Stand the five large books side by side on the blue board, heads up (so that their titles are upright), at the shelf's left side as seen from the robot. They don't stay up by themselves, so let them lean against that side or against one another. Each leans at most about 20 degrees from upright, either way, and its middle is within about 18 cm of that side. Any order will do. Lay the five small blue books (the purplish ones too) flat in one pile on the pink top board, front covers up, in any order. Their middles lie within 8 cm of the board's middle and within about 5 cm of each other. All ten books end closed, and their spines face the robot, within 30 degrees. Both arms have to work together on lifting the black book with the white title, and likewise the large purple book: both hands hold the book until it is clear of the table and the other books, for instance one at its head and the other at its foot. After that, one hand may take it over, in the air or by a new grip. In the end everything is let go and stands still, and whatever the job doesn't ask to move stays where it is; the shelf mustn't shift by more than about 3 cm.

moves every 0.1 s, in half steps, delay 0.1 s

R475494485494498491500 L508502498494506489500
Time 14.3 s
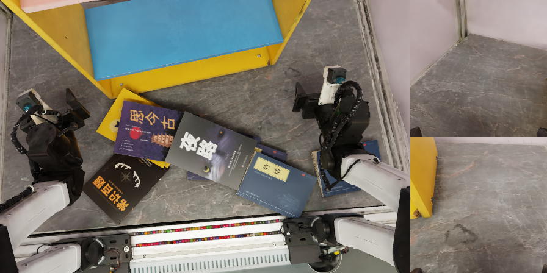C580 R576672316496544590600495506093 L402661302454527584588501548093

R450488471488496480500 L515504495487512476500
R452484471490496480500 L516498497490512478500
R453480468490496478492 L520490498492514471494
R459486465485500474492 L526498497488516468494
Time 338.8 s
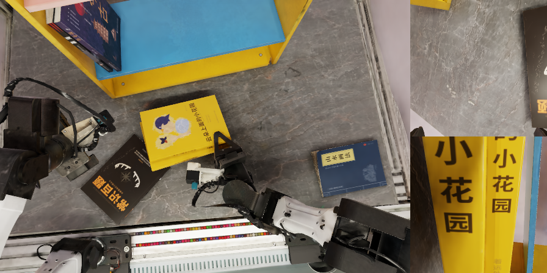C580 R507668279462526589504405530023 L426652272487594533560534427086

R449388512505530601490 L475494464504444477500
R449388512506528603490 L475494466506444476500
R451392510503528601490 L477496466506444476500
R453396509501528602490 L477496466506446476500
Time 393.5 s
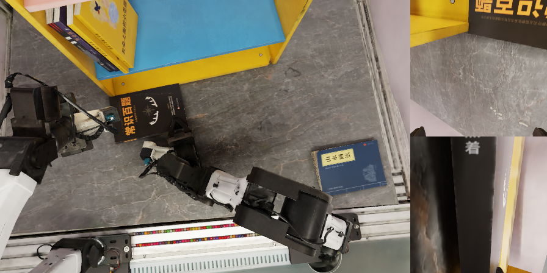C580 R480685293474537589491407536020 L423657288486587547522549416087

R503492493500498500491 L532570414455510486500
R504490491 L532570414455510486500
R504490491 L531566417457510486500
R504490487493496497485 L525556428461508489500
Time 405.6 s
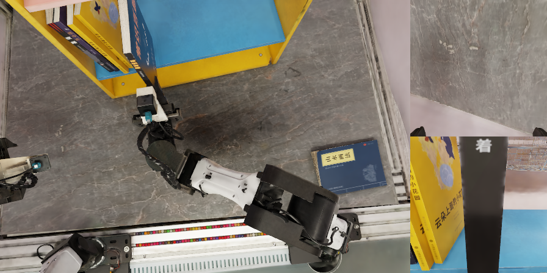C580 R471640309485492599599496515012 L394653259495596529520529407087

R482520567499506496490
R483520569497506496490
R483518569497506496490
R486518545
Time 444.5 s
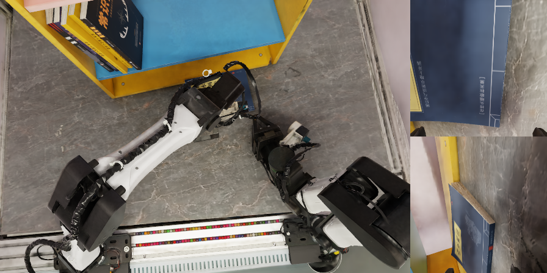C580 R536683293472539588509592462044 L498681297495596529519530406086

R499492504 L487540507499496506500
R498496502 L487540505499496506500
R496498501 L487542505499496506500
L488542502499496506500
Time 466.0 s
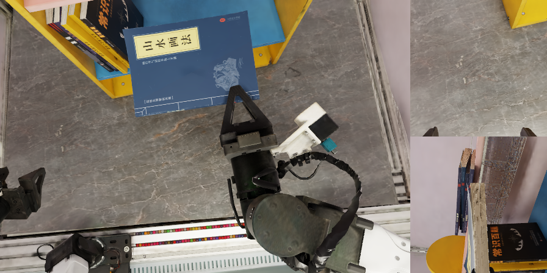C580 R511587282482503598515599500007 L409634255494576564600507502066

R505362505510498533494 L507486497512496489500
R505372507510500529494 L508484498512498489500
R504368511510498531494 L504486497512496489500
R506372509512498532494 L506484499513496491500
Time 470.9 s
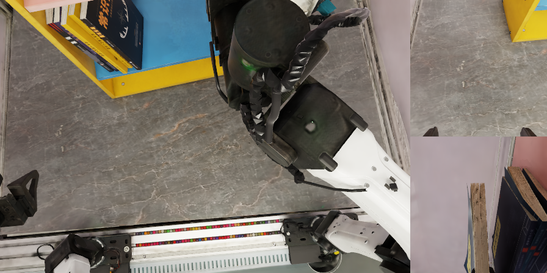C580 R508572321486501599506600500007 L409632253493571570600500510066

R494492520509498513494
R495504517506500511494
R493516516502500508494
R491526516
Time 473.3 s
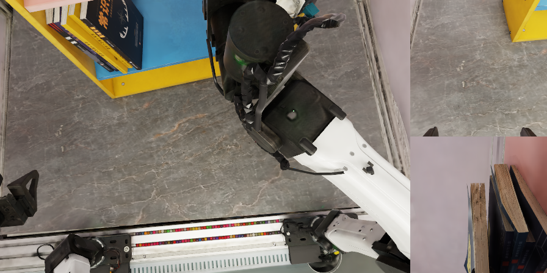C580 R506577325485499599501600502007 L409632253493571570600500510066

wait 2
R500506500
R500512500
R500516500
R502512498498500500494
R502502498496500499514
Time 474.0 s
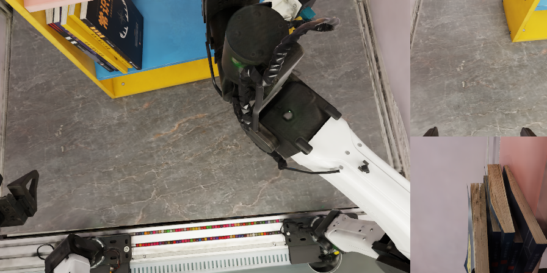C580 R506579325485499599501600501007 L409632253493571570600500510066

R504496497491500498510
R504496497487500496517
R502496498483498495508
R502504498483498495513
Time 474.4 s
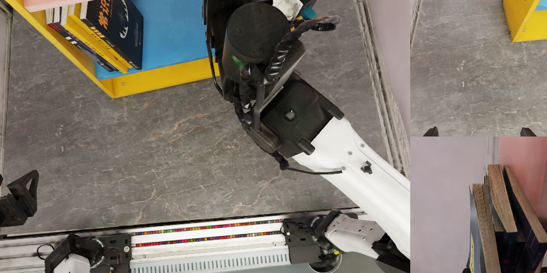C580 R507578325485501599498600499025 L409632253493571570600500510066

R501512496484498493509
R500514490486498492509
R499512486490498492505
R501510485493498493506
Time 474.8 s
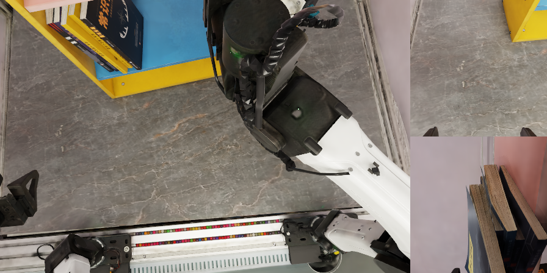C580 R507579324485505599499600495036 L409632253493571570600500510066

R505510485495500495500
R505510473495500495500
R506510460495500495500
R506502448497500494500
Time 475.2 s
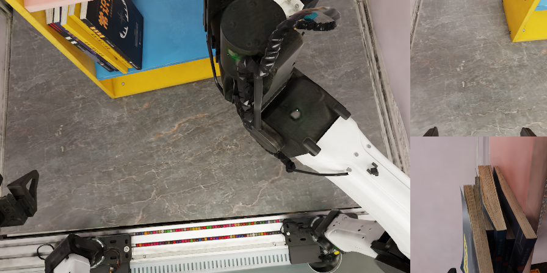C580 R506581323485507599500600493041 L409632253493571570600500510066

R512492447
R515490452
R514494458
R512500469497500494500
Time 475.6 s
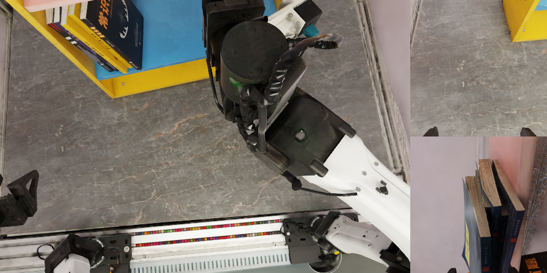C580 R507579317485506599499600494041 L409632253493571570600500510066

R509504472495500495487
R509504474493500493487
R506504470493500493493
R508504468490500492500
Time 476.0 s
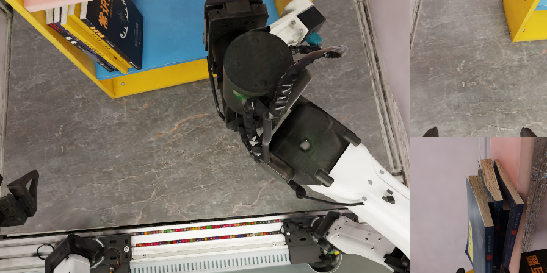C580 R507579314485506599499600494029 L409632253493571570600500510066

R509500472493500493500
R512498479495500493500
R513494483495500495500
R513494485497500494500
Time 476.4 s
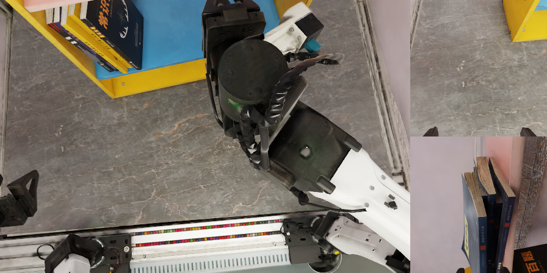C580 R507580313485508599499600492028 L409632253493571570600500510066

R511494486497500494500
R511494486497498494500
R509494486
R504496491
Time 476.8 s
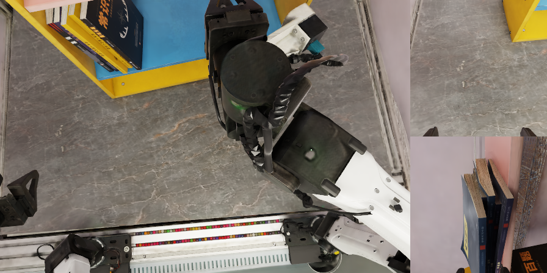C580 R508579311485509599500600491028 L409632253493571570600500510066

R499498496
hold
hold
R496500503
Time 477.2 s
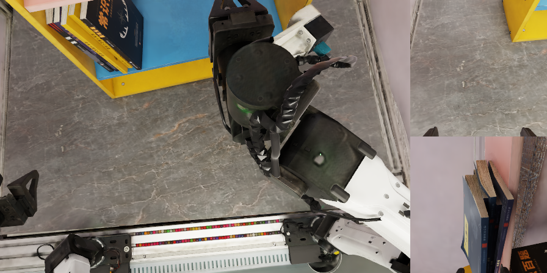C580 R509579310485510598501600490028 L409632253493571570600500510066

R496500503
R496502503
R496502503
R496502501
R496502503
R496502503
R467504508498496500487
R446506515498492500487
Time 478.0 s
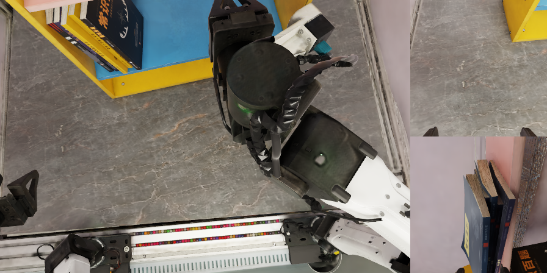C580 R508578310485510598502600491026 L409632253493571570600500510066

R436510517498490500493
R441518513496490499492
R451512510496492501492
R459504508496492503500
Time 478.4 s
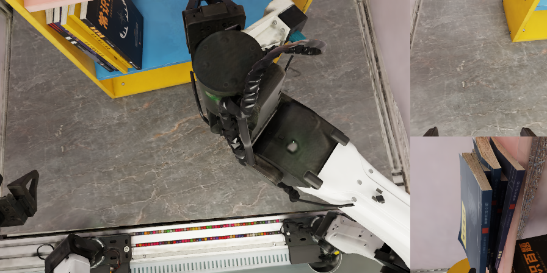C580 R499579313480511597503599490006 L409632253493571570600500510066

R464506505496494503500
R471510506496494503500
R480512504
R487512507
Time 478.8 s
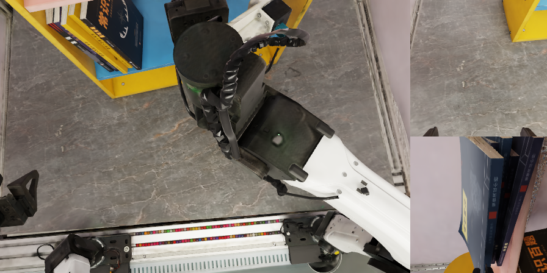C580 R495579314477510597503599490006 L409632253493571570600500510066

R492508512
R493506518
R496508523
R498510519
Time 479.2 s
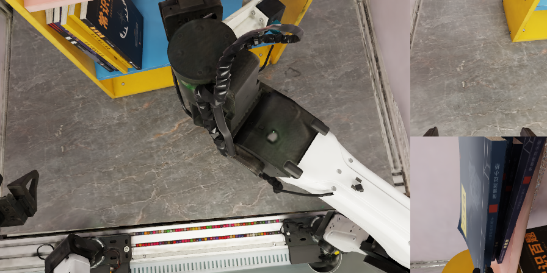C580 R492579315475510596502599490006 L409632253493571570600500510066

R503510516
R504508509
R504508509
R504508509
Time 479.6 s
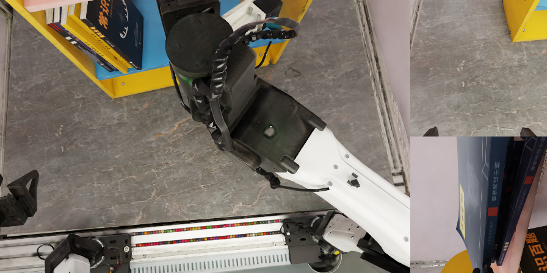C580 R492579316475511596503599489006 L409632253493571570600500510066

R503506507
R501506504
hold
hold
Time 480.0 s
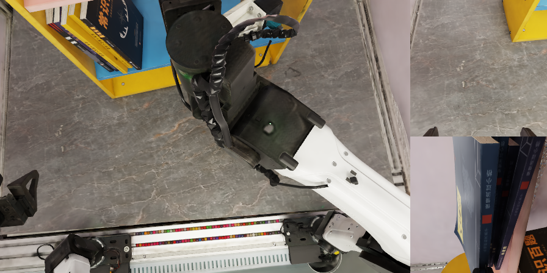C580 R493580317476512596502599488006 L409632253493571570600500510066

hold
R500500502
R501502504
R498502513
R498500521
R497500529
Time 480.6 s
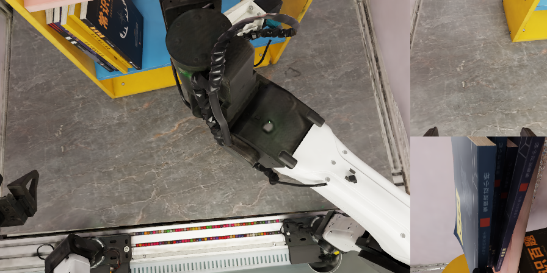C580 R493580318476512596502599488006 L409632253493571570600500510066

R498500531
R498504533
R496504531
R496504513
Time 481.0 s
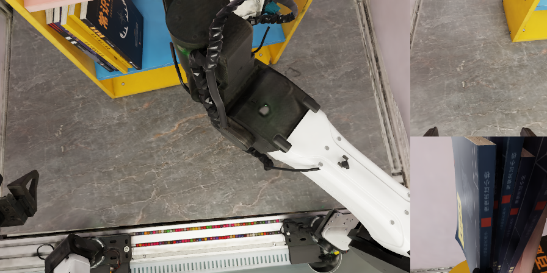C580 R492580323477511597501599489006 L409632253493571570600500510066

R497504494
R500502467
R503502451
R507502450
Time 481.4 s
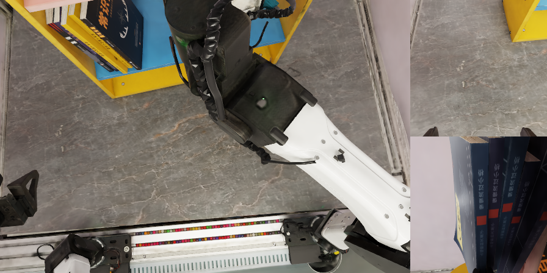C580 R492582323476513596502599487006 L409632253493571570600500510066

R512488447
R519478453
R520482457502504502500
R519488462
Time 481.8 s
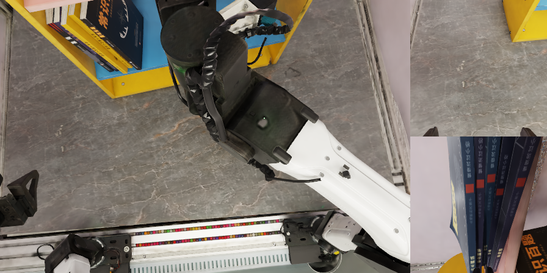C580 R491581317475512596502599488006 L409632253493571570600500510066

R516492466
R516496468
R514496469
R516498466
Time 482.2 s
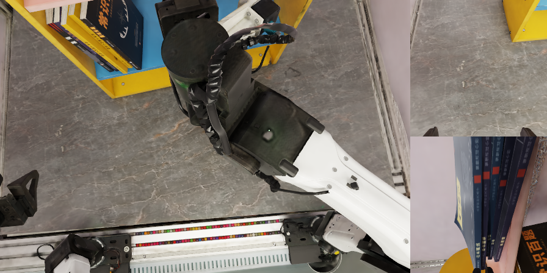C580 R491580315475512596502599488006 L409632253493571570600500510066

R517496470
R516496477
R515496483
R513498485
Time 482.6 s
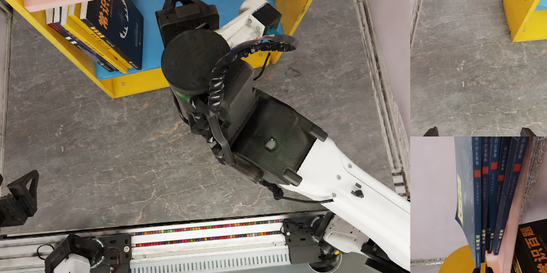C580 R492580312475512596502599488006 L409632253493571570600500510066

R513500485
R513498485
R512498488
R509494492
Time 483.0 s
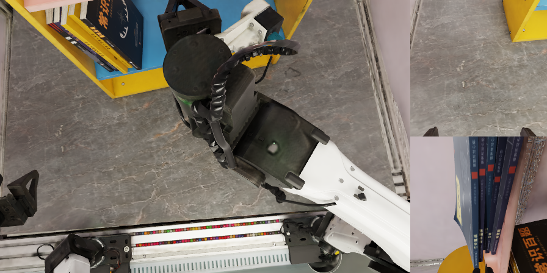C580 R493580311476512596502599488006 L409632253493571570600500510066

R504500497
R498504500
R496506501
R496504501
